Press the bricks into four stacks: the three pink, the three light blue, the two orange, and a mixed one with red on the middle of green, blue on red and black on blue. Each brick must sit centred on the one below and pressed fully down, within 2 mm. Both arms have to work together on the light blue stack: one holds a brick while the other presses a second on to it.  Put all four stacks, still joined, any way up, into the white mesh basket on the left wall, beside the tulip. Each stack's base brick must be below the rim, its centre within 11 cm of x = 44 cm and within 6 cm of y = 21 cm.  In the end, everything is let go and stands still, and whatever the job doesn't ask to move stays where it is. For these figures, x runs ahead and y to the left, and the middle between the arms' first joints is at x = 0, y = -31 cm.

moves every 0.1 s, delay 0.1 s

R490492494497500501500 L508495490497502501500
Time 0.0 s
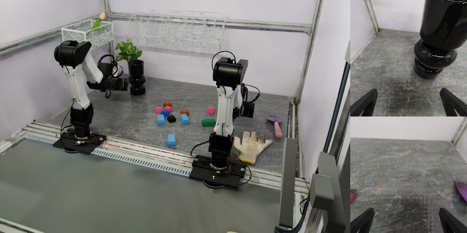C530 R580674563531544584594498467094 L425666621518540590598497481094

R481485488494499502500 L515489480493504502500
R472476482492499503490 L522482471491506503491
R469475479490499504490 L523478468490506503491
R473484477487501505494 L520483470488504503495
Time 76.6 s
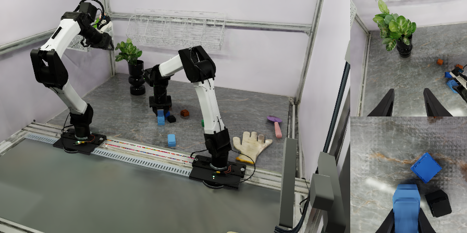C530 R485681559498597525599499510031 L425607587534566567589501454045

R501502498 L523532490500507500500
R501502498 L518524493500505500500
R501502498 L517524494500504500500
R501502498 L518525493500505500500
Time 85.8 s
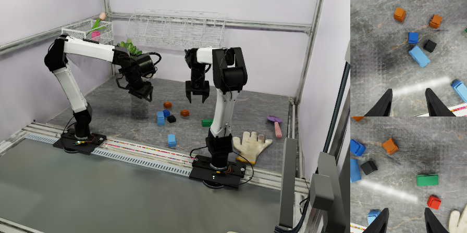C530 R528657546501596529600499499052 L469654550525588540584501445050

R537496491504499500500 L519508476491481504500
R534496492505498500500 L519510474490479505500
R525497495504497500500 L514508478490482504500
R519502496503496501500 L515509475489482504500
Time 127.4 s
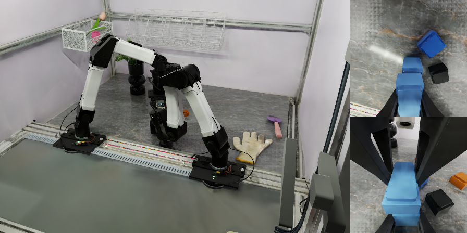C530 R485684553490523597599500511031 L482673559497600500599503512031

L500477499
L500482499
L500485500
L502485501501499497490
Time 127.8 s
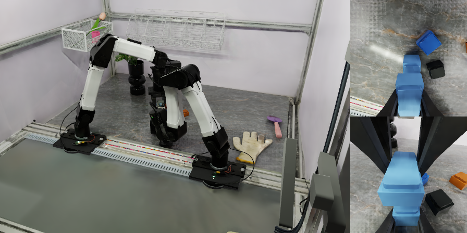C530 R485684553490523597599500511031 L482670559496600499599504512031

L503486501501499496490
L504486501501499496490
L503487501501500496490
L503488500501500497490
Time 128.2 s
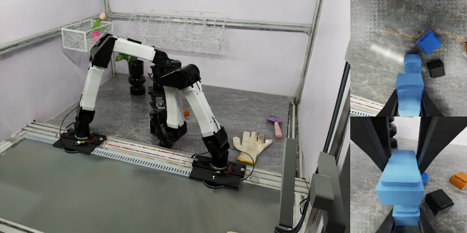C530 R485684553490523597599500511031 L482669559496600499599504512031

L502491500
L501496499
hold
L499502499
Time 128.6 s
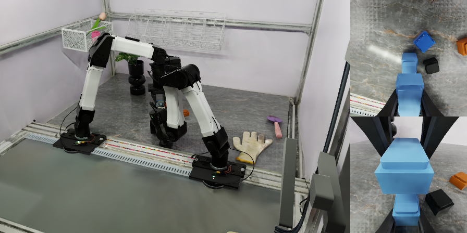C530 R485684553490523597599500511031 L483666559499600500599501512031

L499502499
L499502499
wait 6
L500507500
L500511500
L501513500
L503511501
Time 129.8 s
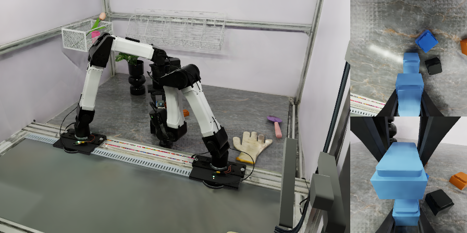C530 R485684553490523597599500511031 L482668559497600500599503512031

L505511502
L505511502
L504513502
L504513501500500499490
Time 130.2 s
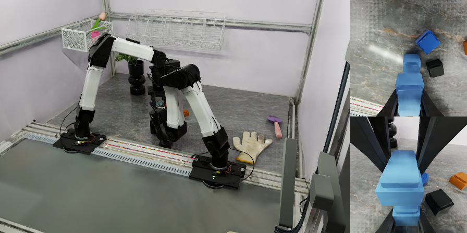C530 R485684553490523597599500511031 L482670559498600500599502512031

L504510502
L504508502
L504506502
L503506501
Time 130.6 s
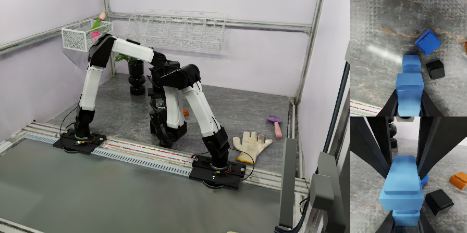C530 R485684553490523597599500511031 L482672559499600500599501512031

L503506501
L502506501
L502505500
L501505500
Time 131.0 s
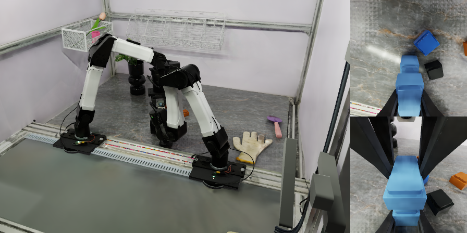C530 R485684553490523597599500511031 L483672559500600500599500512031

L500505500
L500504500
L500502500
hold
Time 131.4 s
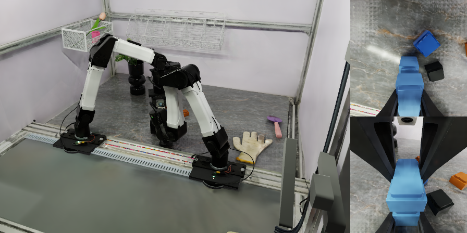C530 R485684553490523597599500511031 L483673559499600500599501512031

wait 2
L499501500
L499503501
L499504501
L500504500
L500504501
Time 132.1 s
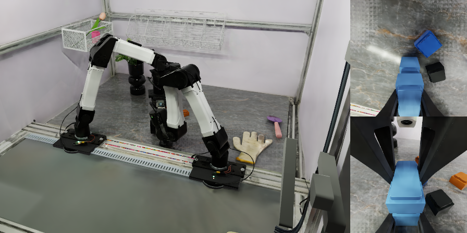C530 R485684553490523597599500511031 L483674559499600500599501512031

L500505501
L500505501
L500504501
L500504501
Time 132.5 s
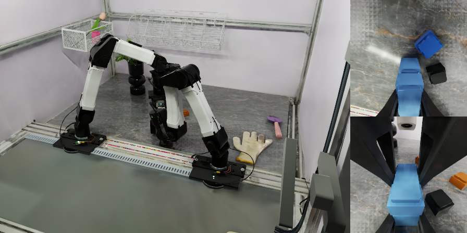C530 R485684553490523597599500511031 L483675559499600500599501512031

L500504501
L500504501
L500504501
L500504501
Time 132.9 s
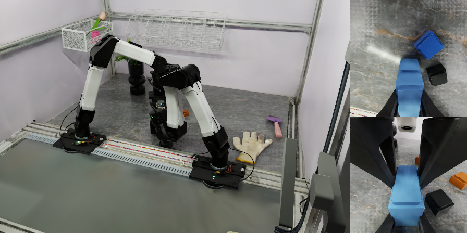C530 R485684553490523597599500511031 L483676559499600500599501512031

L500504501
L499504500
L499504500
L499503500
L498503500
L498503500
L499503500
L499503500
L498503500
L499503500
L499503500
L498503500
L499497500
L500490500
L500488501
L501486502
L501487503
L502487503
L502489503
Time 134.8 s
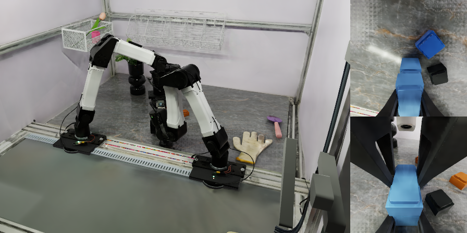C530 R485684553490523597599500511031 L482675559498600499599502512031

L503489503
L503490503
L503492503
L503495502
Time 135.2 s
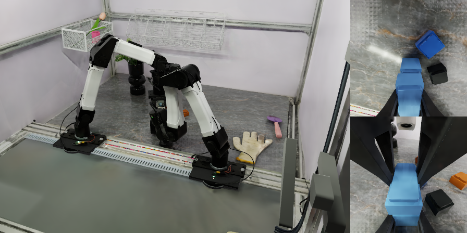C530 R485684553490523597599500511031 L483674559498600499599502512031

L502497502
L502499501
L502500501
L502501501
L501502501
L501502501
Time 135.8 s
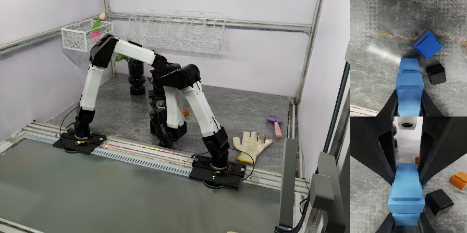C530 R485684553490523597599500511031 L483675559499600500599501512031

L500503501
L500503501
L500504500
L500504500
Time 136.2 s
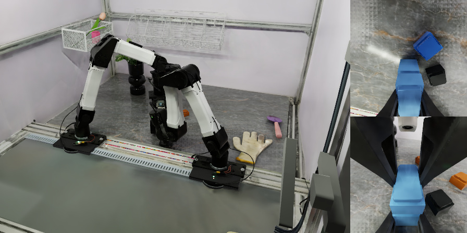C530 R485684553490523597599500511031 L483675559499600500599501512031

L500504501
L500504501
L500503500
L499503500
L499504500
L499503500
L499503500
L500503500
L500503500
L499503500
L499503500
L499503500
L500503500
L500503500
L499506500499499502490
L499508500498500505490
L498511499497500507490
L498514499497500508490
L496516499498500505490
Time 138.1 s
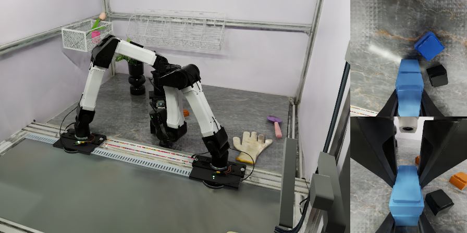C530 R485684553490523597599500511031 L483676559496600499599504511031

L495517498500500501490
L495517498501499499490
L495516498502499497490
L496515499500499501490
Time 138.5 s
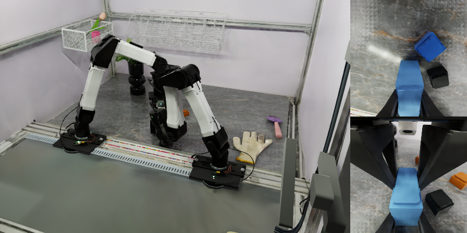C530 R485684553490523597599500511031 L483677559499600499599501511031

L495515499499500506490
L495515499498500508490
L495515498498500507490
L497507499500499504490
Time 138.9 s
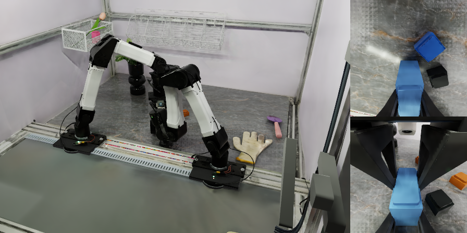C530 R485684553490523597599500511031 L483677559499600499599501511031

L500500500501499500490
hold
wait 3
R500499500500500500522
R500499500500500500522
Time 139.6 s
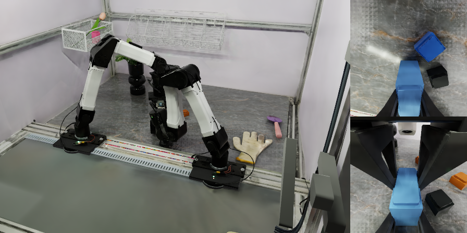C530 R485684553490524597599499511033 L483677559499600499599501511031

R499499500500500501517
R496493502502499503500
R496493502502499503500
R496493502502499502500
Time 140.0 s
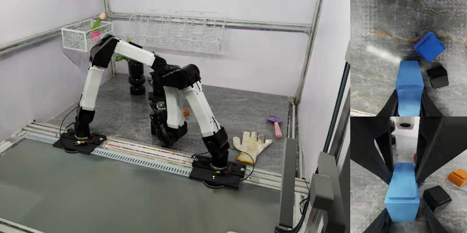C530 R486685553491526596599498510052 L483677559499600499599501511031

R497490494502499502500
R498487486502499502500
R501481474502500502500
R502474466503500503500
R503467465503502504500
R506466467503504505500
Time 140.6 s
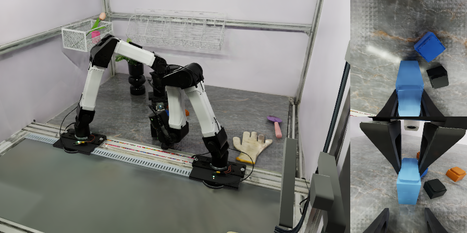C530 R485682544487527595599496515052 L483677559499600499599501511031

R507461479503506504500
R509459490502506502500
R514450499498505500500
R515442501495504499500
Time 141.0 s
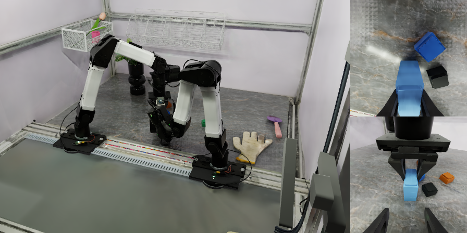C530 R486670537487524596599499514052 L483677559499600499599501511031

R522452502487501498500
R530472502480498495500
R538500500473495490500
R538514496469493488500
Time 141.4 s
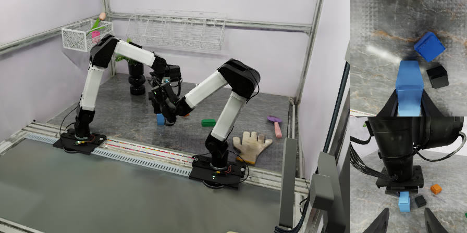C530 R492652540488532594599505511052 L483677559499600499599501511031

R534516493468492490500
R530511492469491493500
R529507492470490494500
R528504492471489495500
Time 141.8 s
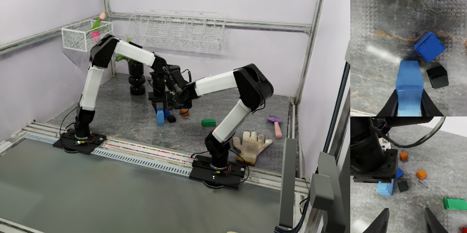C530 R506656541491560580599499512052 L483677559499600499599501511031

R526501491472489496500
R524499491473488496500
R513500491480489497500
R510500491483489498500
